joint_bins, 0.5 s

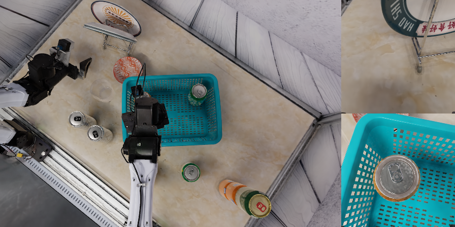R joints 36 99 80 -37 -8 -12, 349 -25 166, 36 44 -82, 77 -64 0, 84. L joints 2 87 24 34 -6 0, 382 336 85, 87 13 -48, 11 -99 -6, 88. Camera 277 -188 960, 15 11 -98, 59 -81 0

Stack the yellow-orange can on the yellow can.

132 155 129 155 130 131 247 128 128 128 128 128 128 255
